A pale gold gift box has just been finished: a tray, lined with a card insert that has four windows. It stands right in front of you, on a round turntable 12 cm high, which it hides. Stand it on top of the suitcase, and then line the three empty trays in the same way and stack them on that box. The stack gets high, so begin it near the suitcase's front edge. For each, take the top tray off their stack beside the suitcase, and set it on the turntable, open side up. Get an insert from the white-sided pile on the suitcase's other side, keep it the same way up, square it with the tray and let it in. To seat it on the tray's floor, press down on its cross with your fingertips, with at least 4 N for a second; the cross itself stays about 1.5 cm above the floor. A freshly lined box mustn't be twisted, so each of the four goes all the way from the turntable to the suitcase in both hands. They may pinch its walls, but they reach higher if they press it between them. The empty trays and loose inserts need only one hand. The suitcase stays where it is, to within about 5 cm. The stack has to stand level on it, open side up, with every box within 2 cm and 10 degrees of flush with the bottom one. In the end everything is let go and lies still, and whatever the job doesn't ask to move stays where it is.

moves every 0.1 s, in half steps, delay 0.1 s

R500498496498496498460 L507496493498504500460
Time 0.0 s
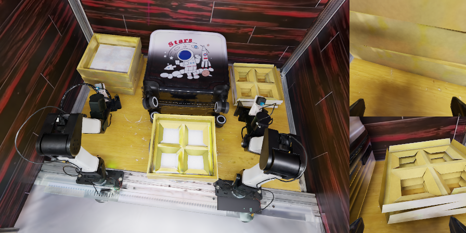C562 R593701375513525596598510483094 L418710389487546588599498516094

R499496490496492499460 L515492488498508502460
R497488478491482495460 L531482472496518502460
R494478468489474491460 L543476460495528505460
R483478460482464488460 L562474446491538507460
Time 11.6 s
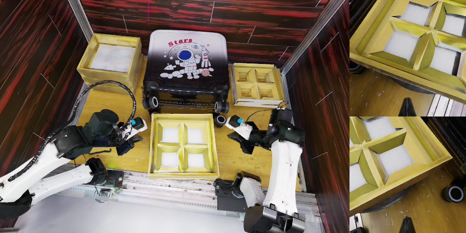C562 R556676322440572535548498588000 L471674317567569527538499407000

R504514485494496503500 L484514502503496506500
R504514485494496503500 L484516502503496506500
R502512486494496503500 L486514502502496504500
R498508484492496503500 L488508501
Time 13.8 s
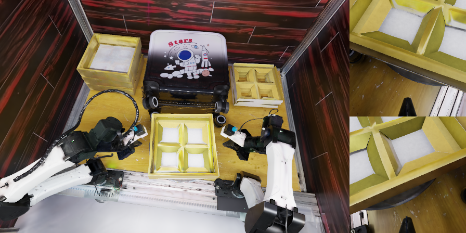C562 R551690316435573523538505592000 L469687316562573527539502408000

R466504520510502501500 L548492514503494492500
R460500517508502501500 L552490512501496492500
R464498517504508501500 L550490510501496494500
R476498521502510500500 L542484511503494492500
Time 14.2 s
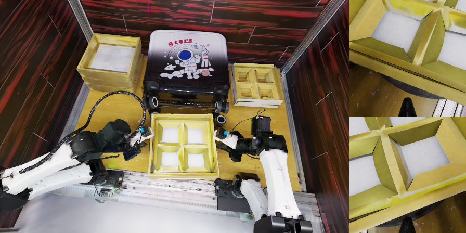C562 R544690316434571523534502594000 L475689316562574527538501408000

R485498522502512500500 L535478510503494490500
R490496515501508506500 L535466508504498481500
R487490508501502510500 L543456505503502475500
R484488502502498514500 L547452502503506473500
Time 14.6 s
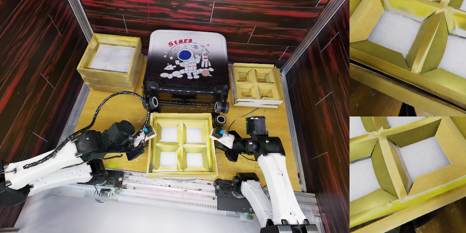C562 R543691317436573525538502592000 L475690317559575529541503409000

R484486500502496516500 L550448500504508469500
R481486496500494518500 L554442499504510467500
R477484493501492522500 L558438499503512463500
R475482491501490524500 L560434496505514461500
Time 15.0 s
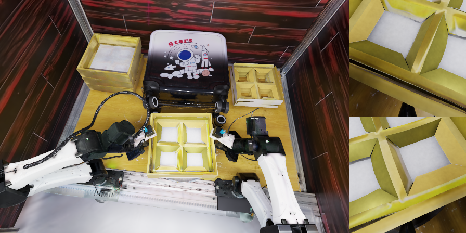C562 R543691317436572525539503592000 L475690317560575529541503409000

R473480491501490522500 L562434496505514461500
R473480493503490522500 L560436494503514463500
R473480493502490520500 L558440495504514465500
R473480493502490520500 L558438495504514465500
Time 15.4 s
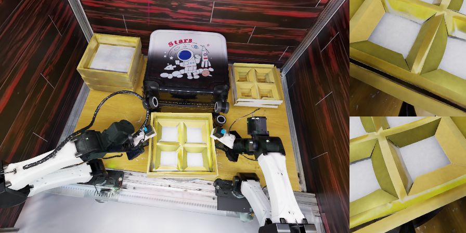C562 R544691317435572525539504592000 L476689317561574529541502409000

R473480493502490520500 L558438495504514465500
R473480493502490520500 L558438495504514465500
R473480493502490520500 L558438495504514465500
R473480493502490520500 L558440495504514465500
R473480493502490520500 L560438494504514465500
R467460490507488525500 L576408498508514455500
R458440485512486529500 L593378500511516446500
R458440485510486529500 L591378501511516446500
R460444489509486527500 L591380501511516446500
R457436491508488529500 L586378497511518446500
R457438493510488529500 L586382495509520446500
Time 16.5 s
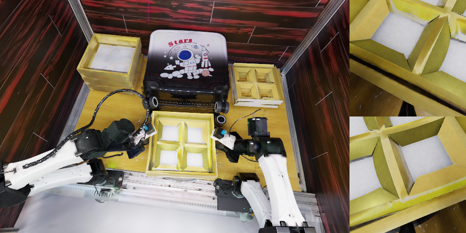C562 R544690316436572525539504592000 L476687319560574531543504410000

R457440497510486531500 L586384493509520446500
R455436498510488531500 L586380493507520447500
R456436500510486531500 L586384491508520449500
R456438500512486531500 L586386491508520449500
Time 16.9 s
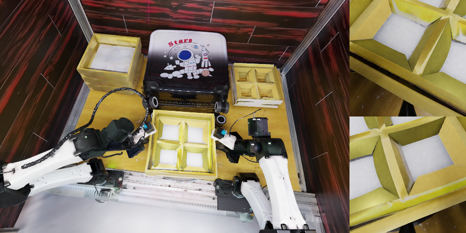C562 R544688315436573525541504591000 L476685319560573532544504410000

R456442500512486533500 L585396489508522449500
R455446498510486533500 L583400488506522449500
R455446498512484531500 L583402488506522449500
R456446500512484531500 L583402488506522449500
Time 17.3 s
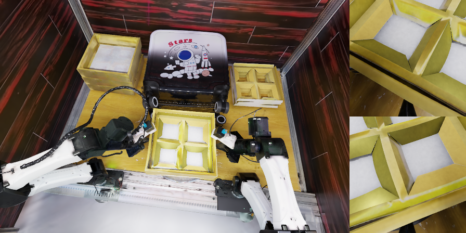C562 R544687315436573525541504591000 L476684320560573533544504410000

R456446500512484531500 L583402488506522449500
R456446500512484531500 L585402487506522449500
R456446500512484533500 L585402487506522449500
R456432502512488533500 L583388490506522449500
R454416502512490533500 L580376492506522449500
R454418504514490532500 L580378492506522449500
R450390506514492532500 L574356495504526451500
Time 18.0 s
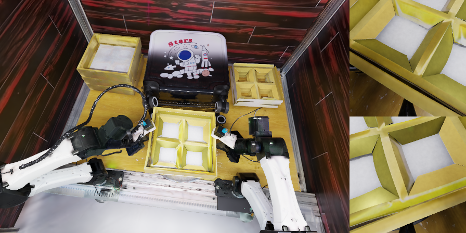C562 R543684316436572527543504590000 L476680321561571535546504411000

R452404504512490533500 L575374489504528455500
R449374508514494532500 L569354489502532455500
R447356513514498532500 L567342488501536458500
R449372512514494532500 L569362485501536460500
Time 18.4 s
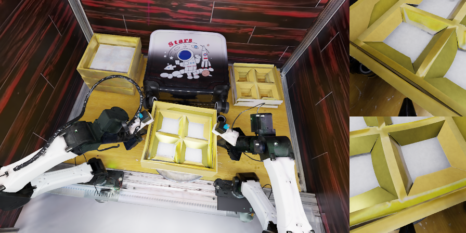C562 R542674316436571529546505589000 L475668325562569537549504413000

R450362516516496532500 L566354484501536460500
R448362521512496531500 L563364476497538464500
R445340527514496531500 L558352479492536467500
R448348549514496531500 L557368489492536469500
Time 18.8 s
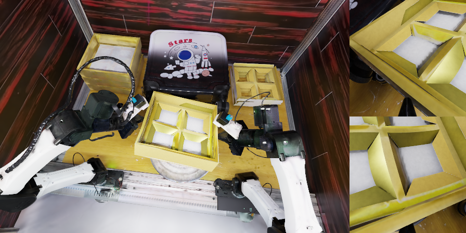C562 R539658318436570532550506587000 L474649331564563544553506415000

R448366565514496531500 L556396497488540471500
R452398583514494531500 L558440511485542476500
R453422593516494528500 L559466521483542480500
R456432584520492528500 L564480510485544480500
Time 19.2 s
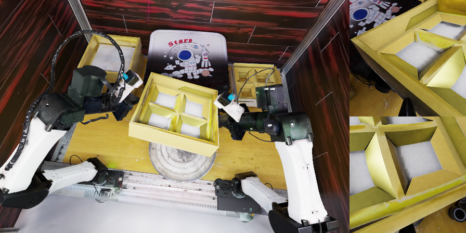C562 R538649327436570532554511583000 L473638341564561546556504417000

R459432594526492531500 L568480514487544475500
R460428602532490532500 L572478515491544473500
R458426602534488532500 L574472515492542469500
R453428607534486532500 L576468525496540468500
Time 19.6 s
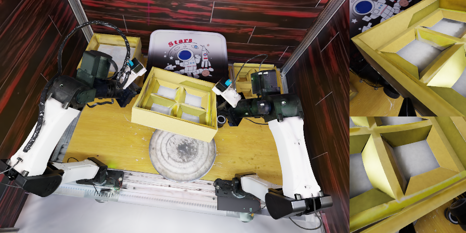C562 R539652340438572532559515579000 L473642353562566543556500417000

R451430605535486534500 L579466532498538466500
R450428599535484534500 L583464534500538466500
R448430601533484534500 L587466535499538464500
R446430602533482534500 L587464537501536464500
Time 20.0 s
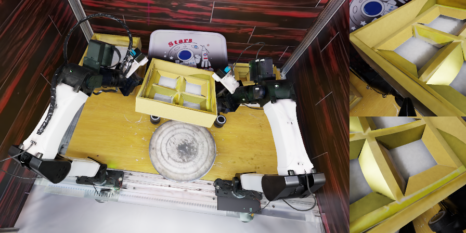C562 R540653354439571536562514577000 L474644365562566543558499419000

R442430596531482534500 L589462535501536464500
R439430594531480534500 L593462537501538464500
R437430593529480537500 L596464538502538466500
R435428589529480537500 L597466534500538466500
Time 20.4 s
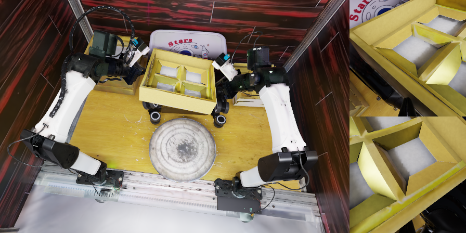C562 R541655369440570539565514575000 L475645379562564546561498421000

R433432589529476537500 L599472532500540466500
R428434588529474537500 L600476530498542466500
R427432574529472537500 L599478516498544466500
R424438566529470537500 L600486512498546466500
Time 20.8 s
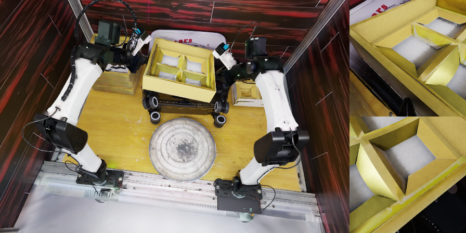C562 R542658384440568541567515573000 L476646393562562548562498422000

R423440558527468537500 L603492503496546466500
R421436544527468537500 L601486489498546466500
R420444534527466535500 L602492481498548468500
R418450522526464533500 L601494471498552468500
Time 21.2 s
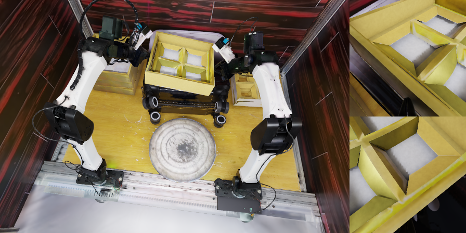C562 R542660392439567542567516573000 L477649400564561547562496421000

R417444514526462533500 L601490467498552470500
R417448510526462531500 L600494461496552470500
R418448506528460531500 L599494455496552470500
R418448502528460531500 L599492451496550470500
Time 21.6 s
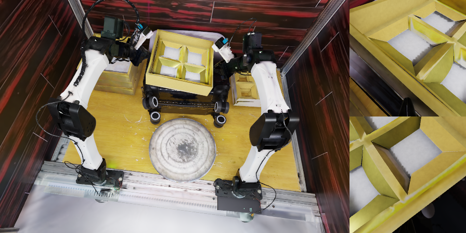C562 R542663395437566541566517574000 L477652403565561545559496419000

R418452502528462531500 L600494449496548470500
R417456500526464529500 L600498447496548470500
R417460498524466529500 L600502445494546470500
R419466494522466528500 L599502441493546473500
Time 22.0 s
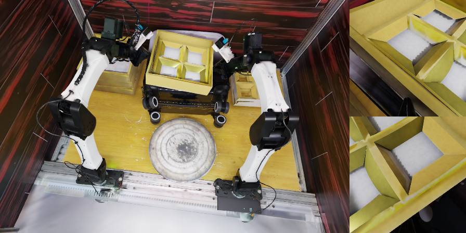C562 R542663396435564541564515575000 L476654404566560545558497419000

R420472492517468526500 L601498439492546471500
R420470490517468526500 L603490437494546470500
R420468488515468524500 L603488437494546470500
R422466486515468524500 L605480436494546470500
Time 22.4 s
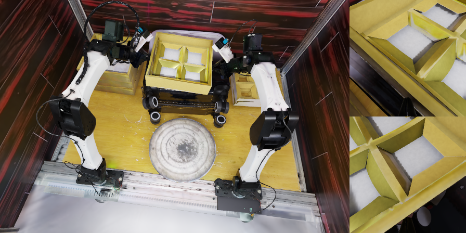C562 R542664397434562542563515576000 L476658405565561544559496419000

R422466486515470522500 L605474436496546470500
R422466486515470522500 L605474436496546470500
R422466486515470522500 L605472436496546470500
R421466484513470523500 L605474436496546470500
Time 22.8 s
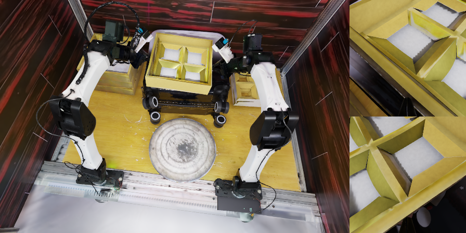C562 R542664397434562542563515576000 L476658405565561544559496419000

R421466484513470523500 L605474436496546470500
R430470485513472521500 L595476442497544472500
R438472488512476519500 L584478449497540474500
R461480491512484513500 L560484462495532478500
R481488494511492507500 L535490477494524485500
R507486491510496503500 L506490485492518487500
R533478492512502499500 L479492497493512491500
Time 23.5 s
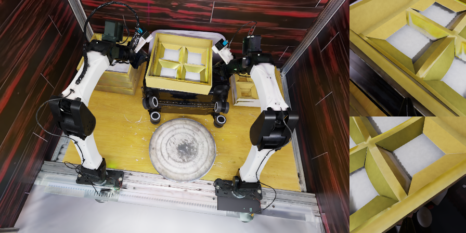C562 R542667396433563541562517576000 L476657404568561542556494417000

R534468496514502498500 L480494499495508493500
R556462495514510498500 L474498503496502497500
R572462495512514497500 L472502505494496499500
R576464494510516497500 L475500507494494499500
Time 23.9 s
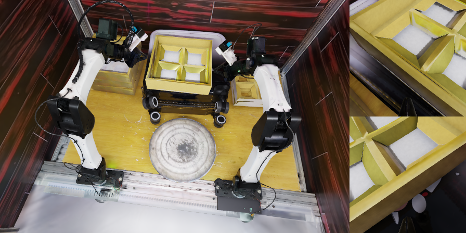C562 R549666395436563543566516574000 L470657404567561541557493418000

R582470498507520493500 L474502515494486501500
R585476501505524491500 L477508523494480503500
R587478503505528489500 L477512527493474505500
R596480506504534487500 L476512533493468507500
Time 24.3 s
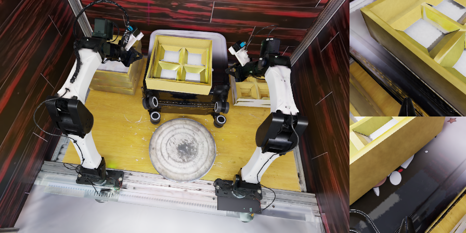C562 R562666395442566548574517565000 L466658406563564545563492423000

R598482508504536487500 L474514537493464507500
R594488506502536488500 L475512539495464507500
R592502509500538488540 L477510539497464504540
R592514511498540486540 L477510541497462504540
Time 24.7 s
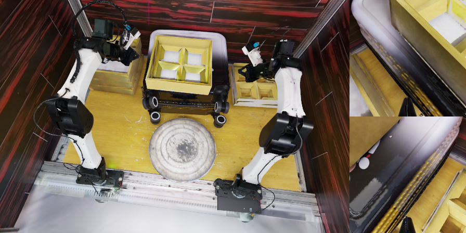C562 R576667394454570554584516551015 L461660410551569552576493435014

R586516513500538486540 L479510539497464504537
R587518517502540484540 L477512539499462504513
R589522521502540484540 L479512539499462504507
R585524522504540483521 L482510536500462504500
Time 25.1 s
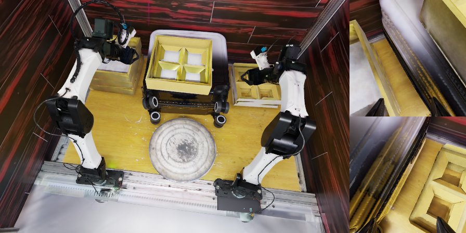C562 R587675394466576556592515535082 L456661413538572558586495450052

R590526523504540481500 L484516534499462504500
R592534523502542482500 L484522534500462504500
R590532525502540482500 L486524534500462504500
R586534525502538484500 L488528532500464504500
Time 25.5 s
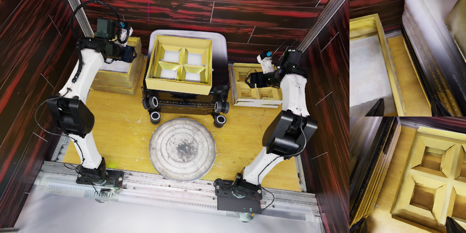C562 R597681394481580557598510518086 L452662416525573564594498466052

R578536525502534486500 L492530529498468502500
R567534524502530488500 L493532525498474502500
R559528523502526488500 L495530523498478502500
R553520522505522489500 L499524520500482502500
